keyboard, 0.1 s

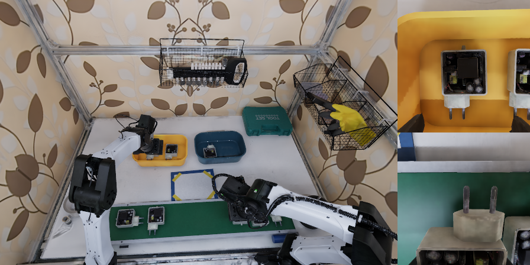R 167 779 275, 0 99 17, 100 -1 4, 59. L -208 783 567, -2 91 41, 100 2 1, 81. Camera 867, 1 76 65, 100 -2 0

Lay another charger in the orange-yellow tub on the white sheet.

R> x41
